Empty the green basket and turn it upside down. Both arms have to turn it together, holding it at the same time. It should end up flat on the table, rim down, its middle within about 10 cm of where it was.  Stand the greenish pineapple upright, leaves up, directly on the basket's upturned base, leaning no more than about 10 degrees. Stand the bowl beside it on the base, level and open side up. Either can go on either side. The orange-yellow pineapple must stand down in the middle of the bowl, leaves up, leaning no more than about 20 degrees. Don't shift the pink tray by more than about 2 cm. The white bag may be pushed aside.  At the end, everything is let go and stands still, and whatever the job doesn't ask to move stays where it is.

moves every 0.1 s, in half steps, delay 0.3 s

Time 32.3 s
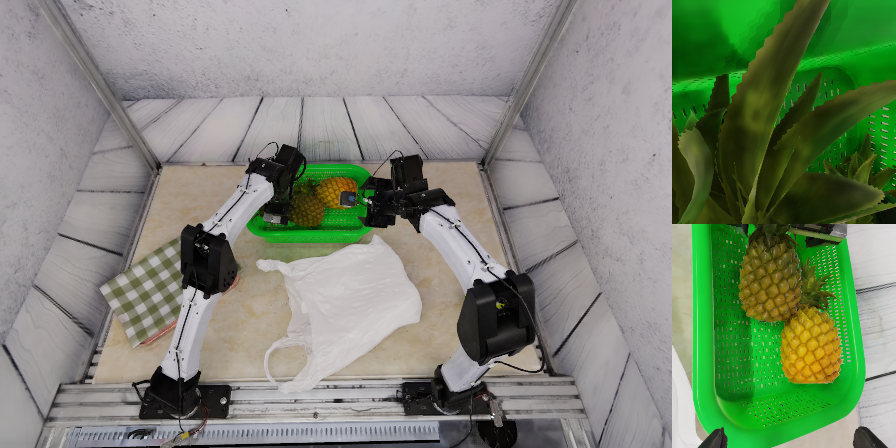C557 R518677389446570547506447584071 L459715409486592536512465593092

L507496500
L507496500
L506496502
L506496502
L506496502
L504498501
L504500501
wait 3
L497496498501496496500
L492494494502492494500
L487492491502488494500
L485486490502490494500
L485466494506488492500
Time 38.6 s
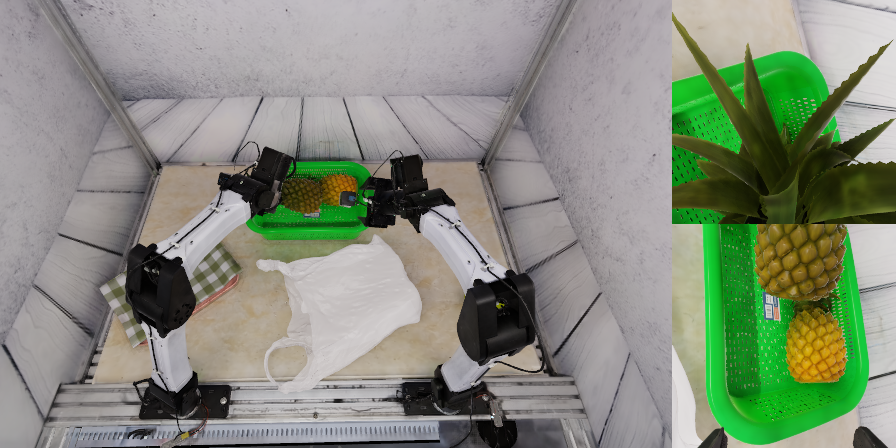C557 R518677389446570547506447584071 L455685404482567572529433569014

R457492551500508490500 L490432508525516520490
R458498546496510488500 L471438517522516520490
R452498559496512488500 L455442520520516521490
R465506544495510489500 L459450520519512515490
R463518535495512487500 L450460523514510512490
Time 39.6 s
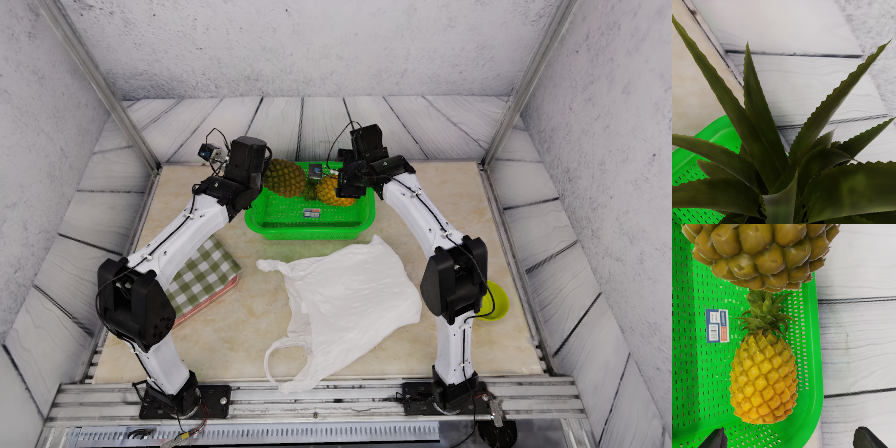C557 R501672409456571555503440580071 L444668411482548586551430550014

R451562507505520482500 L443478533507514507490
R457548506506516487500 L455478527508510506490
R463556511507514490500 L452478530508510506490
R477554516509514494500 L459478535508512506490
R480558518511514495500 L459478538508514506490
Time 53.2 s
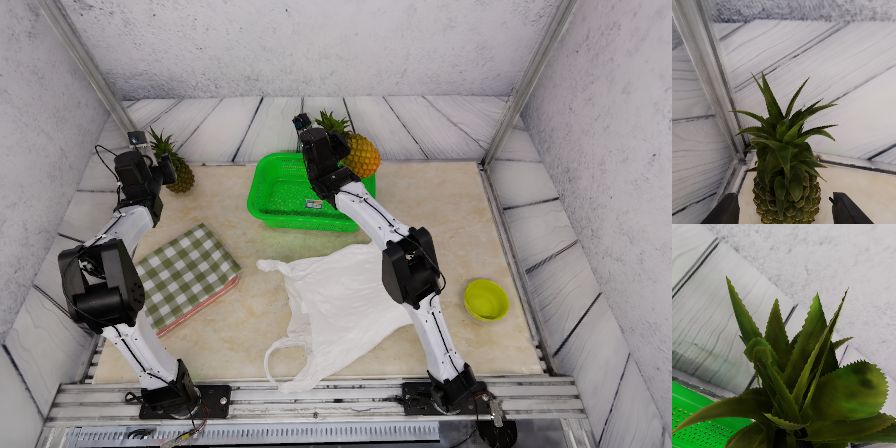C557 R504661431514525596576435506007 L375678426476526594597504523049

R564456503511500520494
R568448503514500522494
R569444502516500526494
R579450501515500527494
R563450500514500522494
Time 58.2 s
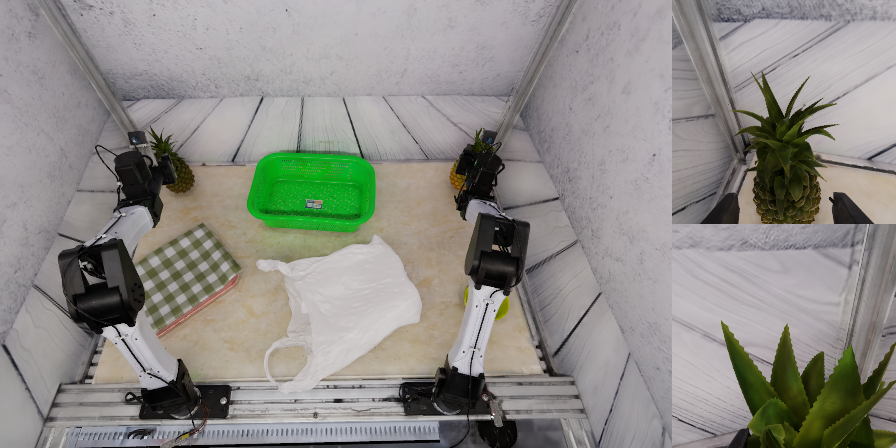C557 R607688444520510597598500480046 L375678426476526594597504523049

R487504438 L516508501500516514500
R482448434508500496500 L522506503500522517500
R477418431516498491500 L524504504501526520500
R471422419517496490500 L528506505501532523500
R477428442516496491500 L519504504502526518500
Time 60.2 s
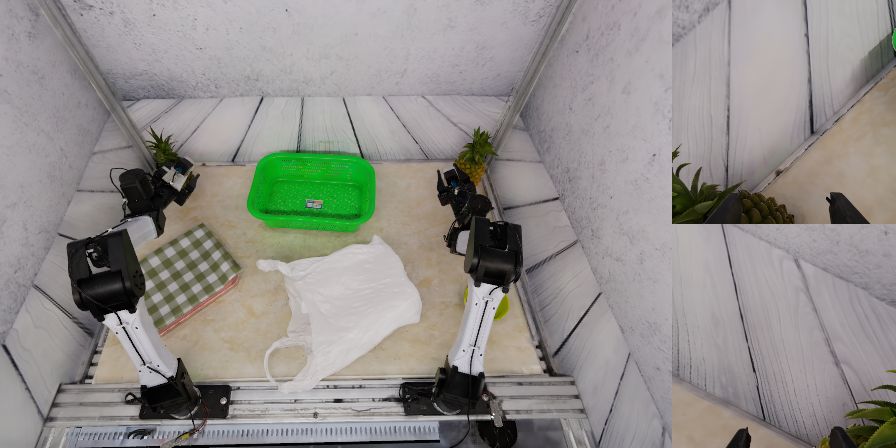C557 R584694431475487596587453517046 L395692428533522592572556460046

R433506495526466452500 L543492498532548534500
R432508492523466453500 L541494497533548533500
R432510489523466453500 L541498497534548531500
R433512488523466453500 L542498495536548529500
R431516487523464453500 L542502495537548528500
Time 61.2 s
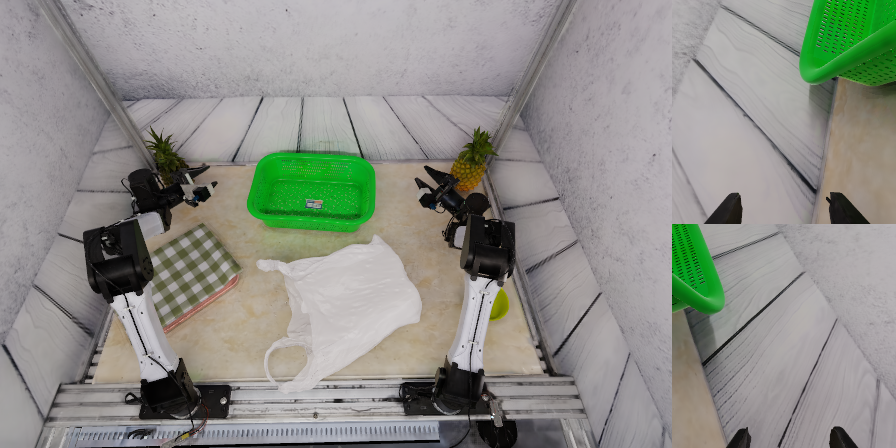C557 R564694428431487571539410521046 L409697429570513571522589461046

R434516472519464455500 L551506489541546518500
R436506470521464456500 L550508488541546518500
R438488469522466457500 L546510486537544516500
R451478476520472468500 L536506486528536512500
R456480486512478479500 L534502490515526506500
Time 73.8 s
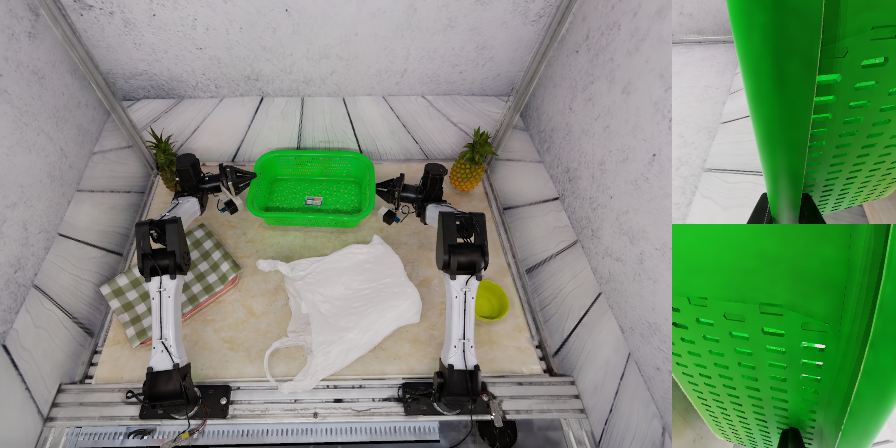C557 R526704424405512530489401505000 L441703432597505524495600499012

R502508501
R502506501
R502506501
R502506501
R502506501
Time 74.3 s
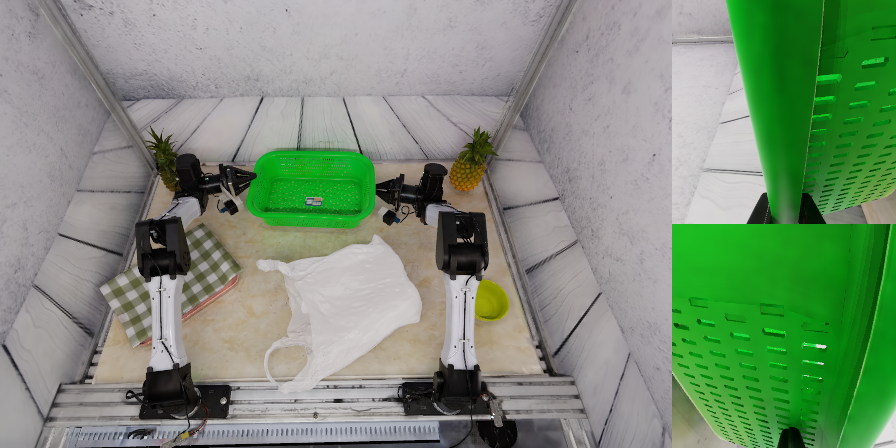C557 R526704424405513529489401506000 L441704432597505524495600499012

R502506501
R500504500
R502506501
R500504500
R500504500
R500504500
R502504501
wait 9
R515502496
R527502492
R533502491
R538496490
R538488490 L489500502
R537484489 L483498503
R540480491 L481500504
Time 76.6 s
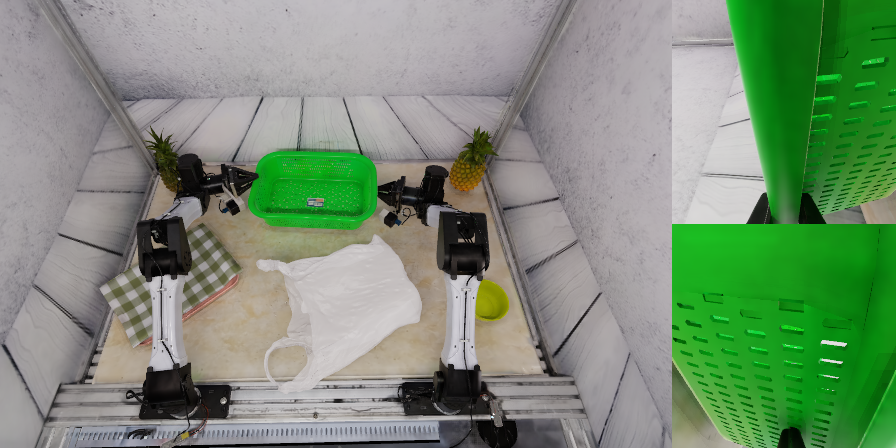C557 R527706423405513530488401506000 L443704431597506523495600499012

R538474495 L481500506
R541466497 L481500506
R547460499 L487500505
R544460499504504501540 L487500505
R540458501504504501540 L489500505
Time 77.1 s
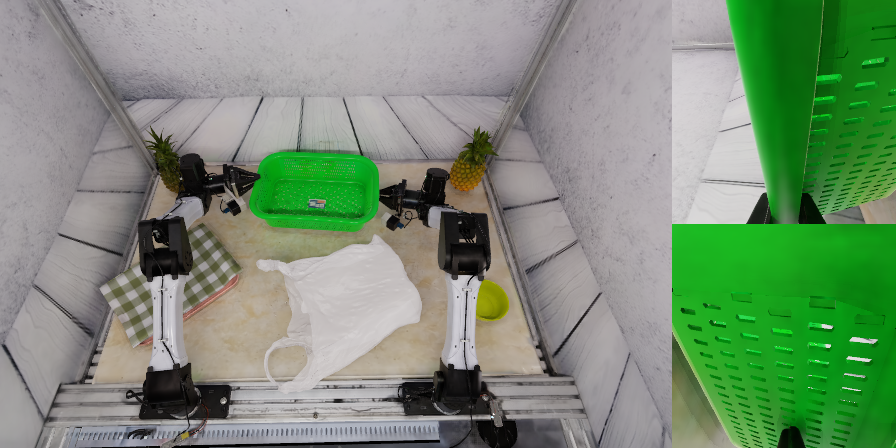C557 R528708421405514527488401507000 L444704431598505521495600499012

R536456501506504502535 L492500504
R533454501506504502511
R532454503506504502506
R534450504506504502500
R528454505506504502500
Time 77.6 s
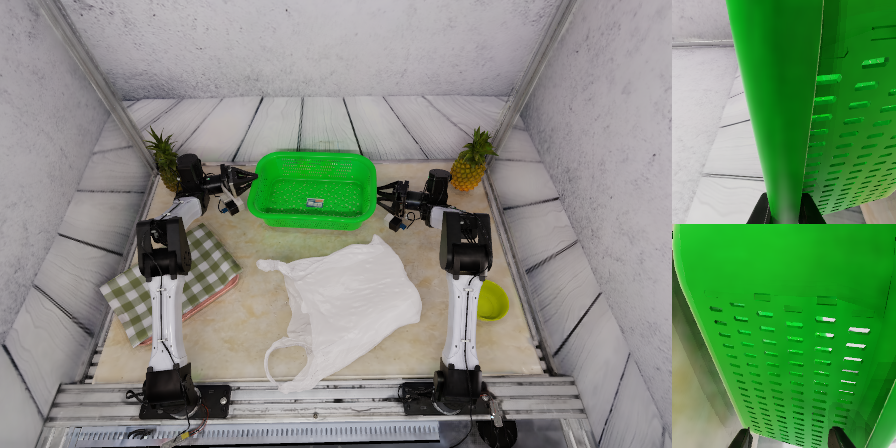C557 R530709421405514527488401509047 L442704431597505522495600498012

R518466503
R506486499
R497504498
R496512499
R496510499
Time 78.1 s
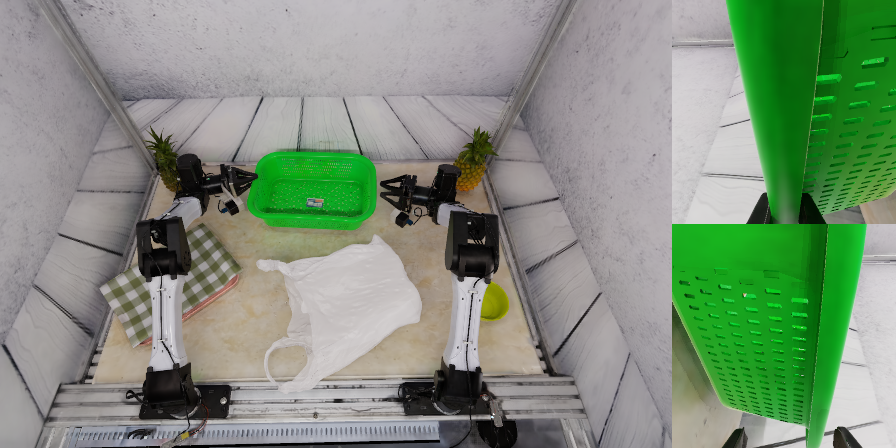C557 R535702422405512529489401505050 L442704431597505522495600498012

R497510501
R497508501
R499508502
R500508500
R500508500
R500508500
R500508500
R502506501
R502506501
R499506502
R499506502
R499506502
R502506501
R502506501
R500506500
R499506502
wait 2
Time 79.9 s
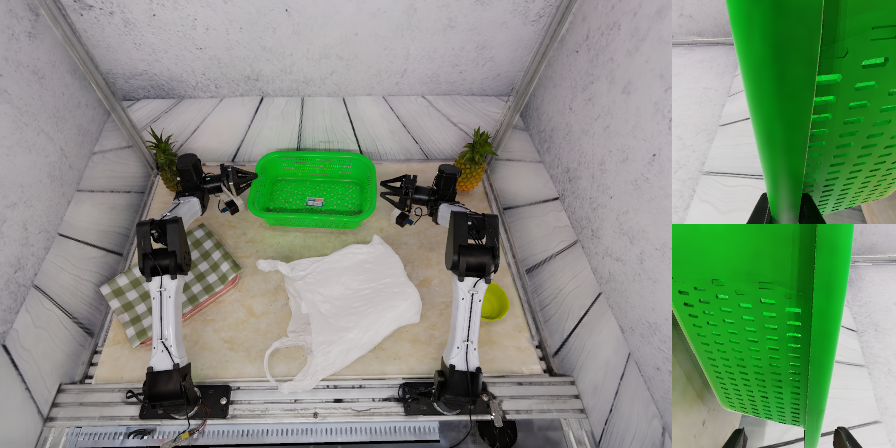C557 R535702421405512529489401506050 L442704432597505523495600498012

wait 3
R500484507
R501470513501504498500
R490470515
R481474514
R473476511
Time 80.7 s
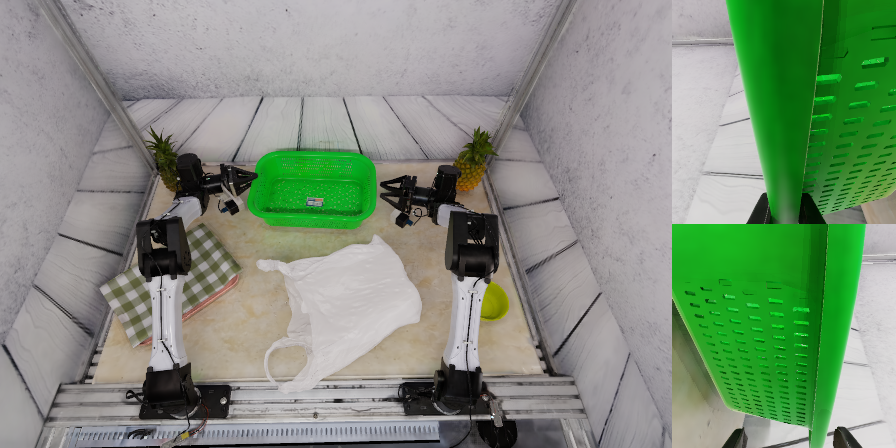C557 R535703422405512529489401506050 L442704432597505523495600498012

R476476510
R479476510
R480478511
R480482511
R476484510
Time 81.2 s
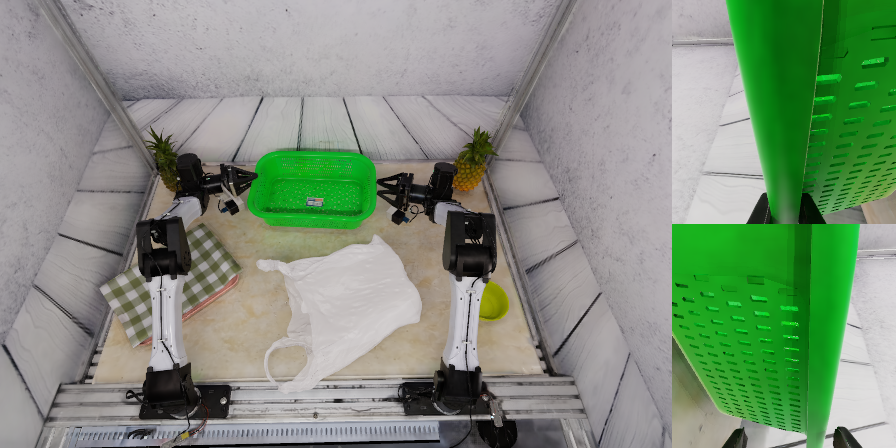C557 R532702423406513531489401508050 L442704432597505523495600498012

R477488508
R484492506
R489494505
R494492505
R495492504
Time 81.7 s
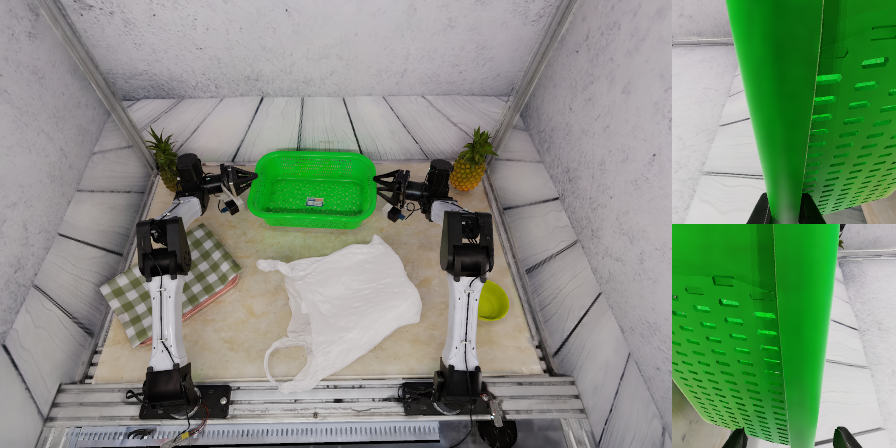C557 R529700424406513531488401507050 L442704432597505523495600498012

R495492504
R493492503
R493492503
R494494501
R497498501
hold
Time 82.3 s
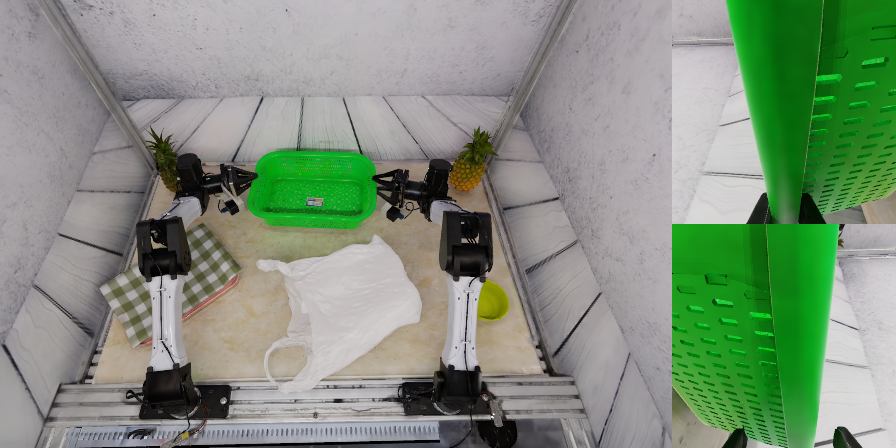C557 R529700425406513531488401507050 L442704432597505523495600498012

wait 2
R502500501502500501495
R500500500502500501495
R500500500500500500493
R501500498500500500493
R501500498500500500493
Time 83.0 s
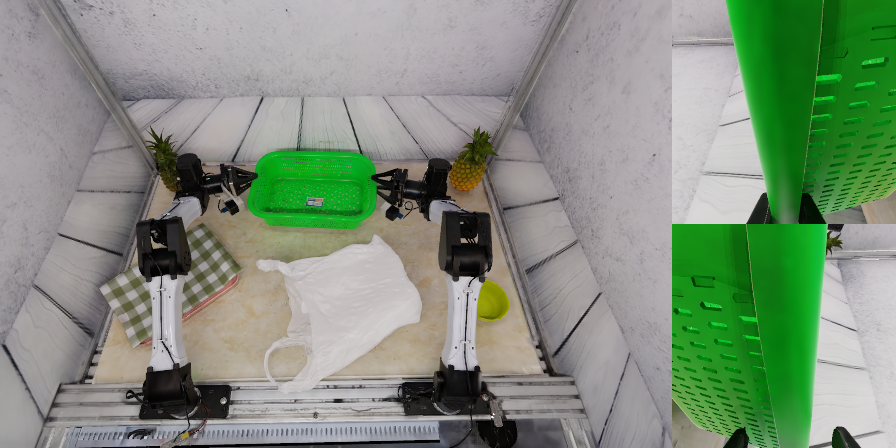C557 R528700425406512531489401506046 L442704432597505523495600498012

R501500498500500500493
R501500498500500500493
R501500498500500500493
R501500498500500500493
R501500498500500500493
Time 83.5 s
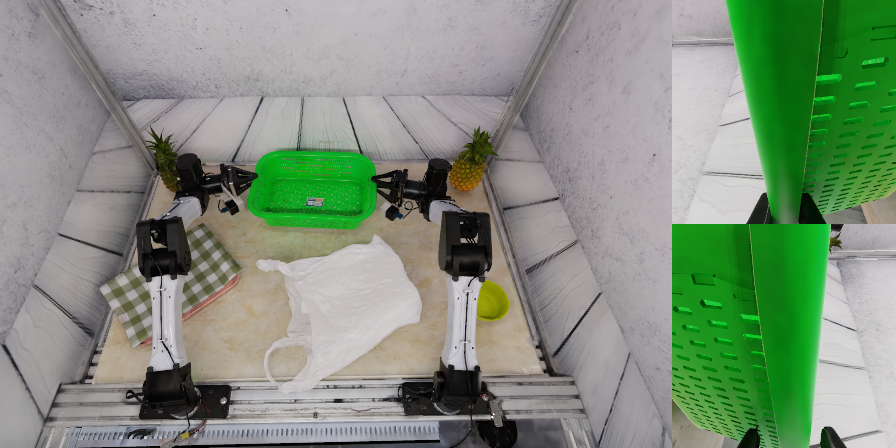C557 R528700425406512531489401506035 L442704432597505523495600498012

R501500498500500500493
R501500498500500500493
R501500498500500500493
R501500498500500500493
R501500498500500500493
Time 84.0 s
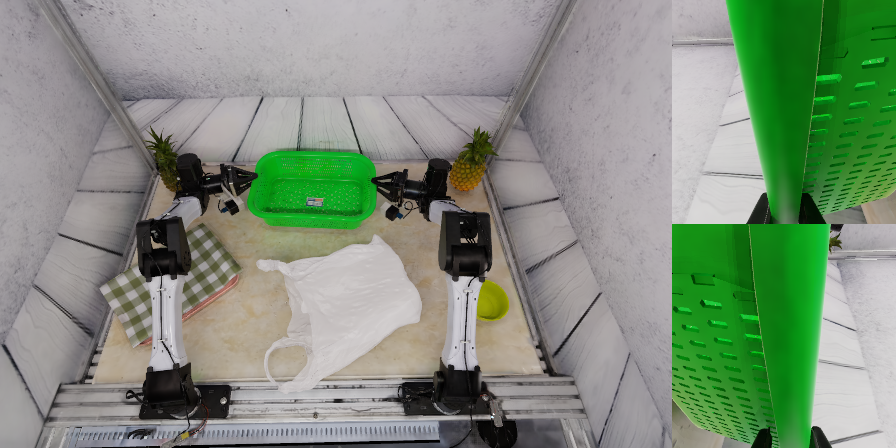C557 R528700425406512531489401506021 L442704432597505523495600498012

R500500500500500500494
R501500498498500499495
R500500500498500499495
R500500500497500501495
R498502499496500499506
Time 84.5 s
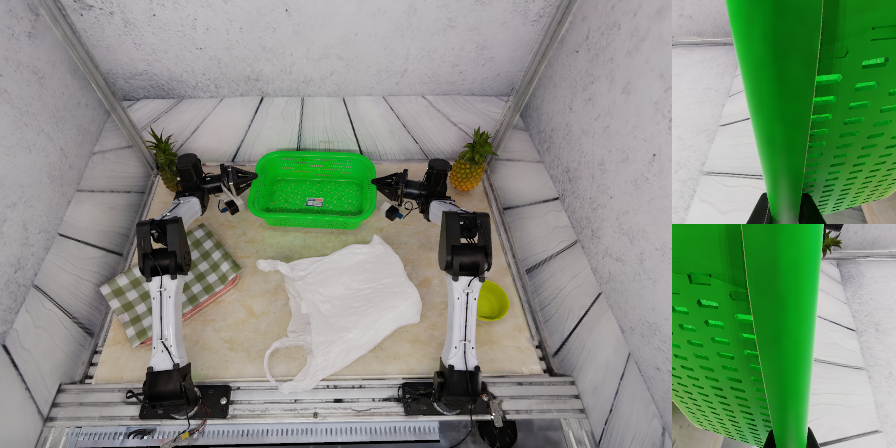C557 R528699425406512531489401505012 L442704432597505523495600498012

R500500500
R501502498
hold
hold
hold
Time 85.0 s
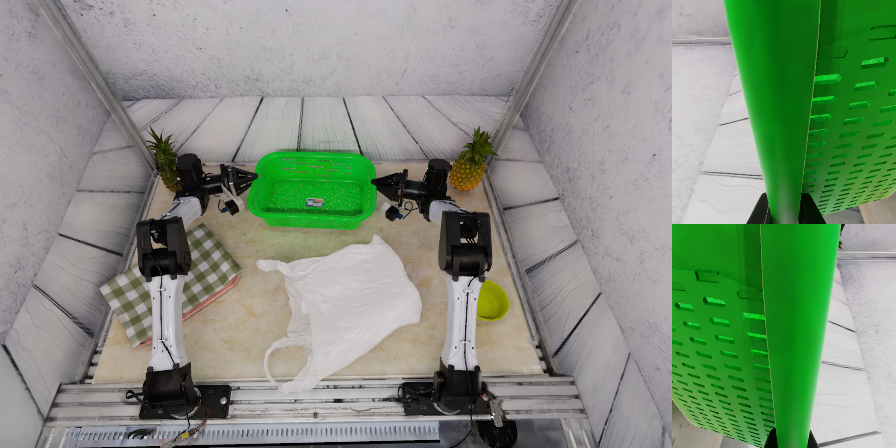C557 R528700425406512531488401504012 L442704432597506523495600497012

hold
R499476502497500501500 L500478500
R499456502496500502500 L498458499500500500500
R497438501481500506500 L497438498485498497500
R496422499469502510500 L497418498473496493500
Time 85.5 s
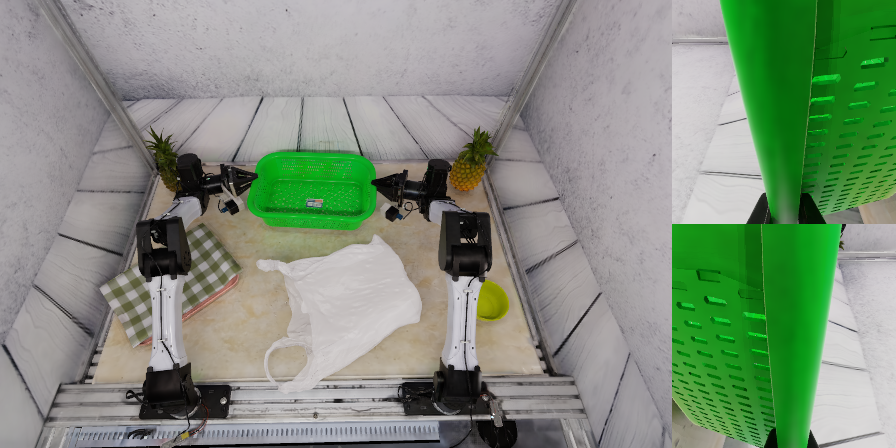C557 R528700425406513531488401505012 L442704432597506523495600496012

R494416501459502513500 L496406495462494491500
R493418500454502514500 L493402495455492491500
R490434500448502515500 L493414493449492489500
R490452498444502515500 L491430492445492488500
R486466495441502515500 L490444490441492486500
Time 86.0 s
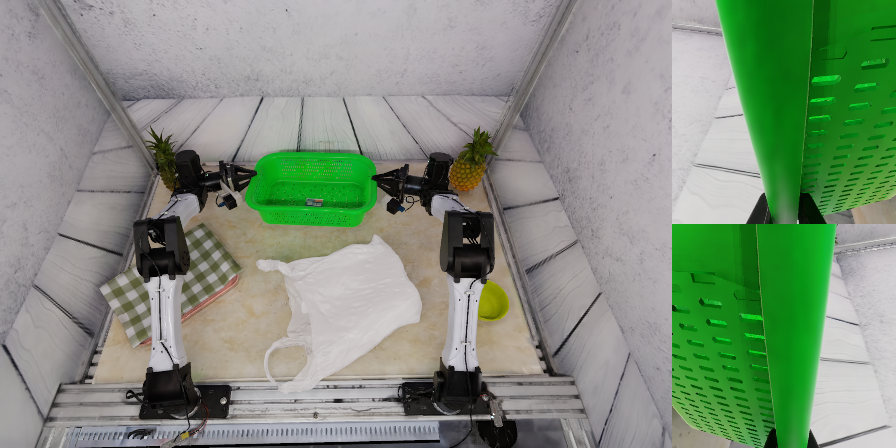C557 R528693426406515529492403523012 L442698432597506524499598480012

R485470494439502514500 L489448488441492486500
R485472494442502513500 L487450486441492486500
R485476494442502513500 L487450486440490488500
R483484493440504512500 L486452485440490488506
R483488493440504512500 L486456485440488488500
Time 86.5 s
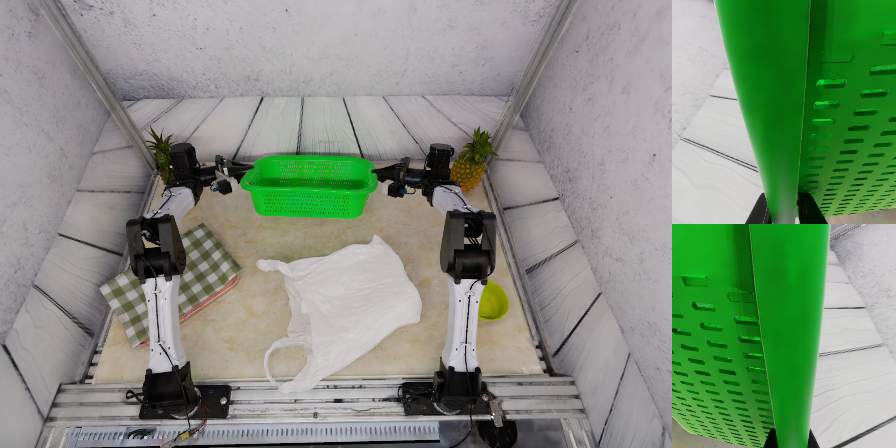C557 R527690426405517527498413550012 L441695431596508525506588452013

R482490495439504511500 L485456487440488488500
R482488497439504511500 L485458487442488489500
R482492497439506511500 L486462485439486489500
R481504496435506509500 L486464485439484489500
R481512496434508508500 L483464486438484491500
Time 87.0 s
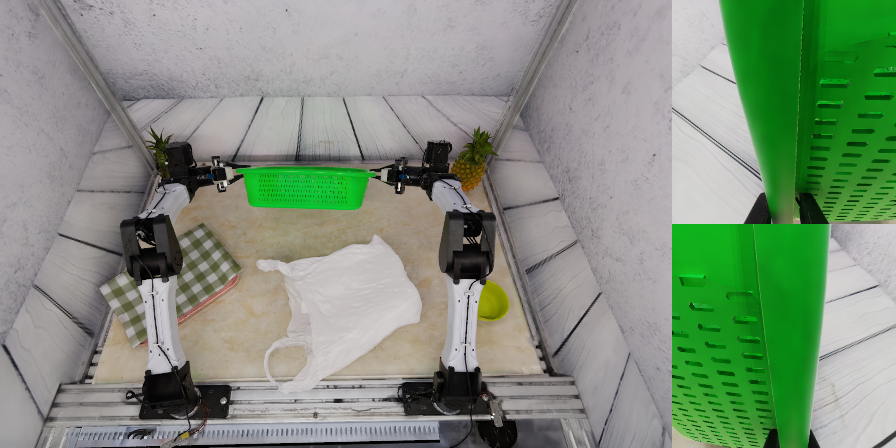C557 R526689426405520523504434575013 L439694430596510527514566426014

R478510500434508508506 L483466486441482491506
R478520500432508507500 L482468487440482492500
R478526500432508507500 L483472486438480491500
R478530500431510505500 L483474486438480491500
R480530498431510505500 L484474484440480492500
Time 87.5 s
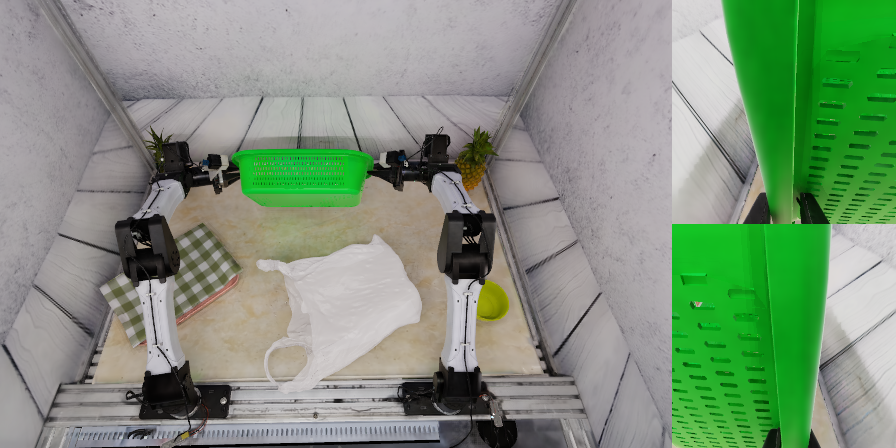C557 R524686425405522520510462592013 L437693428595514529522537410015

R478528500432512504500 L484472484441480493500
R478530500433512502500 L484472484441480493500
R478534500433514502500 L485474487443480495500
R480540501433514502500 L484478484443480495506
R479548502432514499500 L486486485446480494500
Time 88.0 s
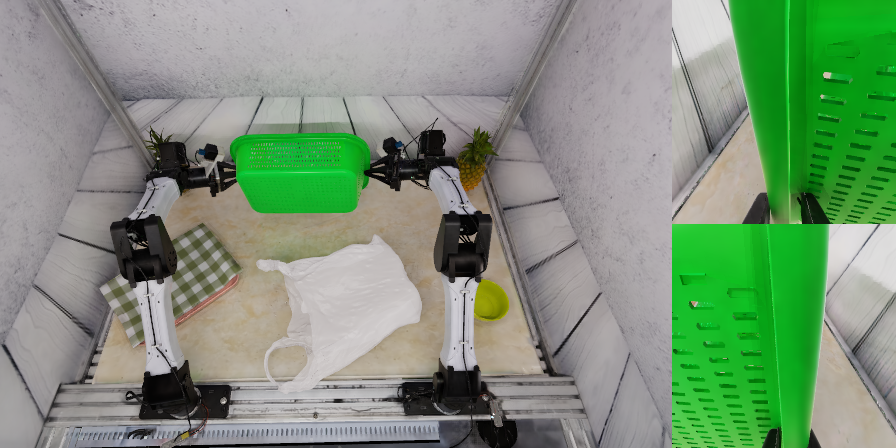C557 R522688423405526516516500599014 L434695425593520532532499405016

R479554505432516499500 L487496484446480494500
R482562505433516498500 L489504485446478494500
R483568503435518496500 L490512483446478494500
R485572507437520496500 L490520483447478492500
R485578507437520496500 L490524483449480494500
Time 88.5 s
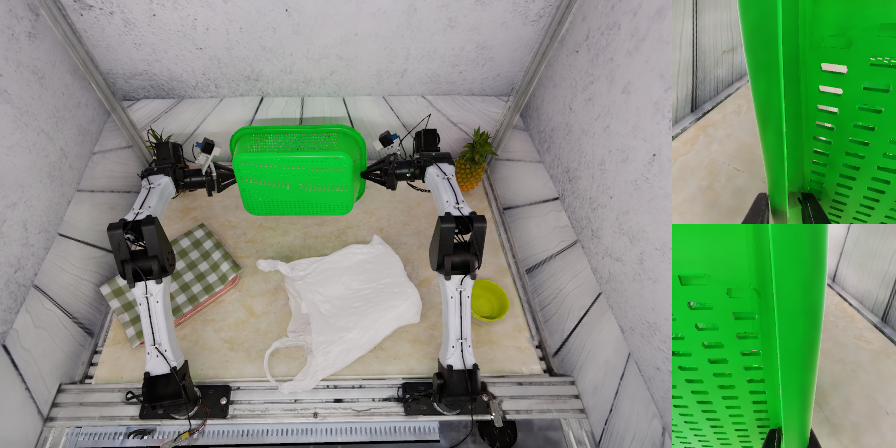C557 R520691422405528512521532593014 L432697424591525534540470414016

R487580508440520495506 L491526484451480493500
R487588508440522495500 L493528485451478493500
R487594508440522495500 L494542484450478492500
R487594508442524496500 L494540488451476490500
R488592511445524498500 L493534493455476491500
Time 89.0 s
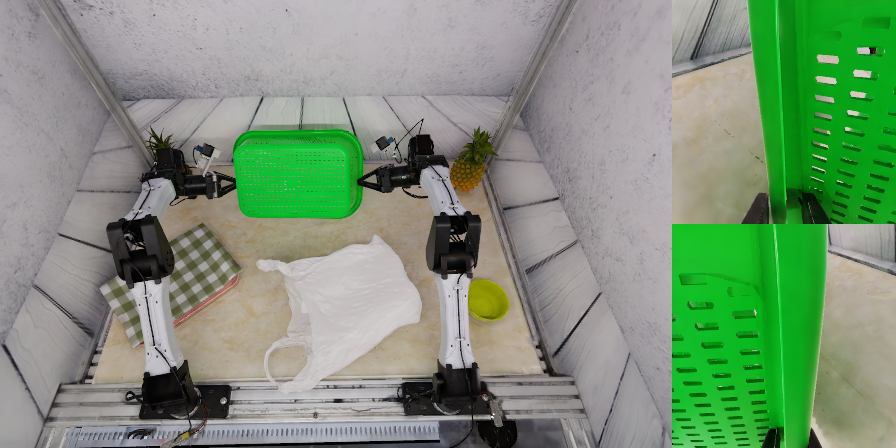C557 R518699419406532510528562573015 L430705422588531535547443432017

R489592512448526498500 L495538494456476489500
R491588516451526497500 L496536495456476486500
R494584520455526498500 L498536496457478485500
R495568521469520496500 L501524496466484489500
R495562521473518496500 L503526492469486488500
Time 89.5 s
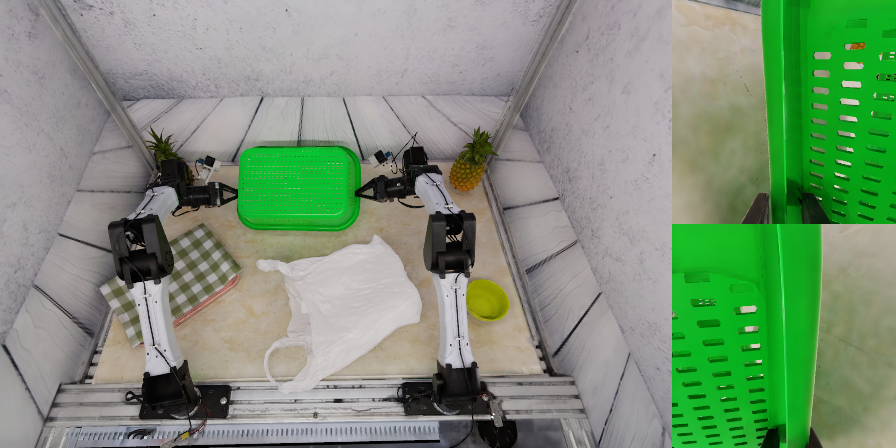C557 R517712416407535508536586537015 L428716420585538537551422463016

R496560519479518495506 L504534491470488487500
R497562518480518494500 L506538487470488487500
R497560518482516495500 L506538487472490488500
R498546520492512494500 L508532488480494491500
R498544520495510494500 L508532488480494491500
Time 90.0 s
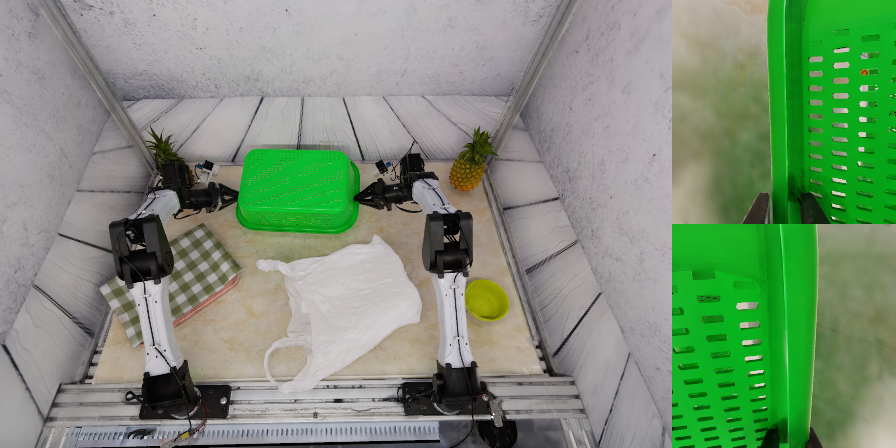C557 R517718415407536509537592515016 L428719421583540540550416481016

R497548518493510495500 L509536487478494490500
R499552516488512496500 L509542484474492489500
R499552516490510498500 L509542484474494489500
R499544516495508497500 L509536484479496492500
R499536516502504497500 L510530485485498494500
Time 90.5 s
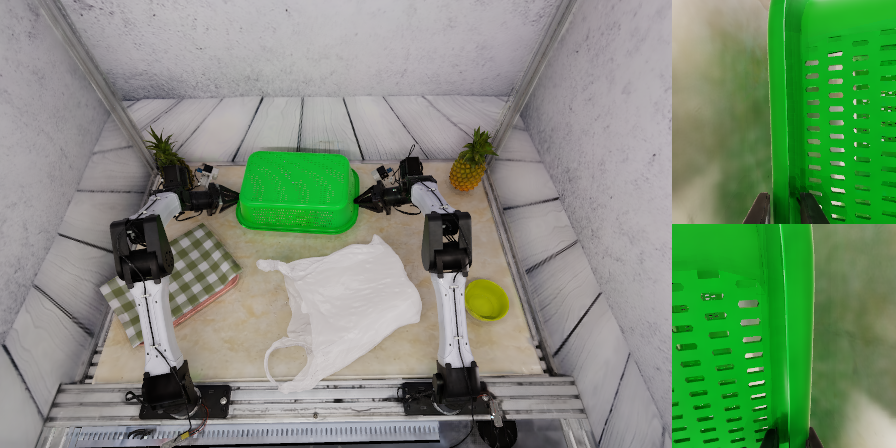C557 R517721415408538511538592502016 L428721421582540541547412492015

R497528518508504496500 L509524487489500495500
R497526518511502495500 L509522487491502496500
R497526515512502496500 L509522484492502497500
R498524513511500495500 L509522484492502497500
R498518510509500497500 L509518487492502497500
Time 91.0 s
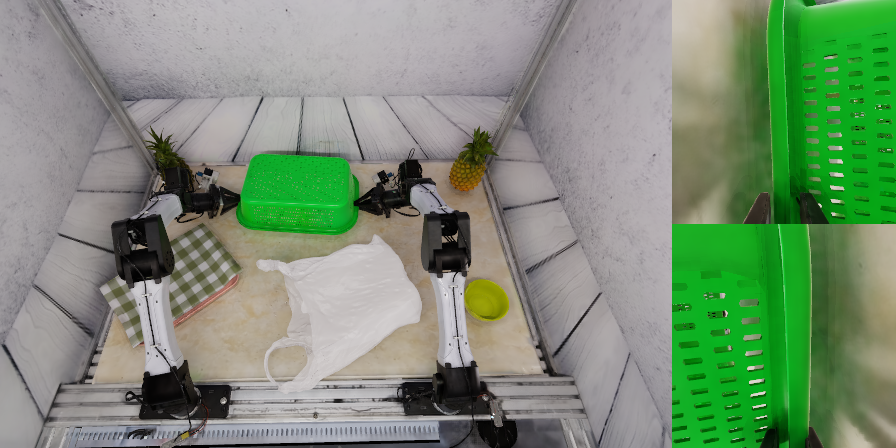C557 R517724415409539511538592493016 L428723421582540541545410500015

R496508509508498498500 L507506493
R496496509508498498500 L508498496
R495494504 L508496496
R496494502 L508496496
R496494499 L507496497
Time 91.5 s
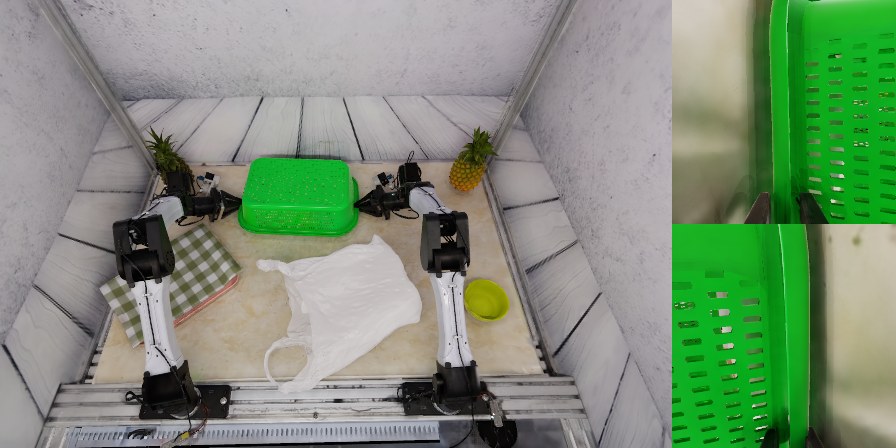C557 R517728416409540513540592494016 L428726419581542540545411503014

R496494499 L507494497
R496494499 L506494499
R496494499 L506494499
R494494498 L506494499
R495494497 L504494501
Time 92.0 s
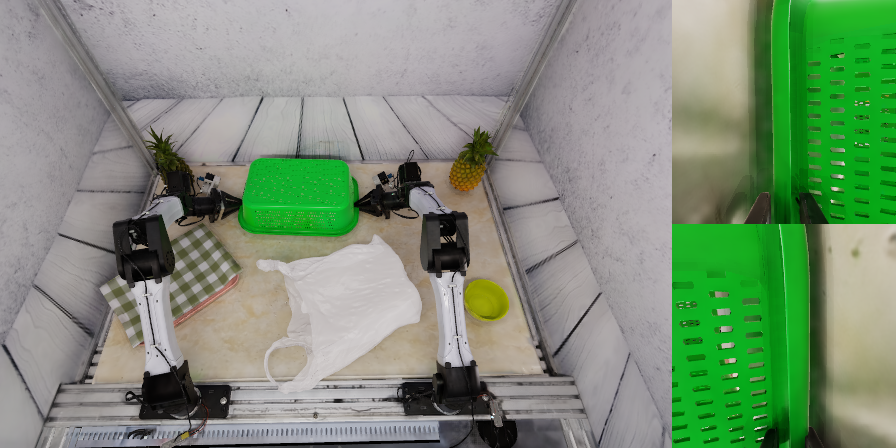C557 R517728417410541514540591495016 L428726419582542540544410504014

R495496497 L504494501
R495496497 L504494501
R495496497 L504494501
R495496497 L504496501
R495496497 L504496501
R495496497 L504496501
R495496497 L504496501
R495496497 L503496502
R497494498501500503514 L502494501503502499514
R497492498501500503511 L503492499503502499512
R499490497499500502506 L497496501501500503507
R505494496 L494502498
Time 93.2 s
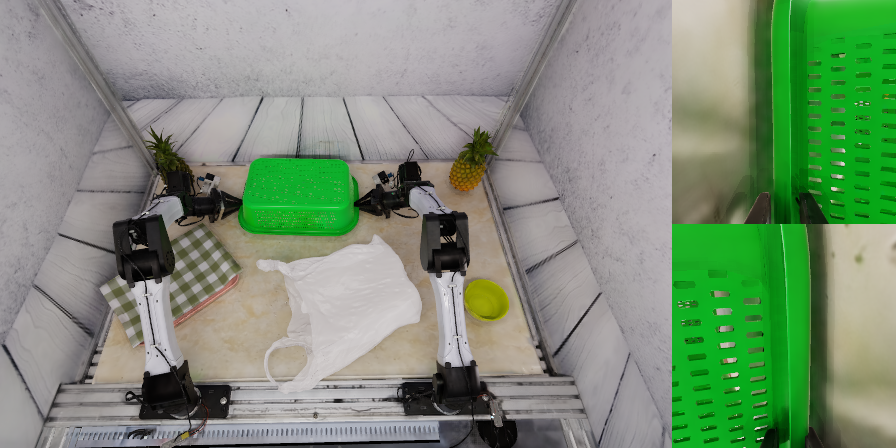C557 R517728417410541514541591496017 L428726419582541539544410503017

R515490496 L485500497
R524486497 L475498497
R539482496494502501506 L459498496498498503506
R554478499494504501506 L443500497496496502506
R576454496497506498514 L426484495495494507517
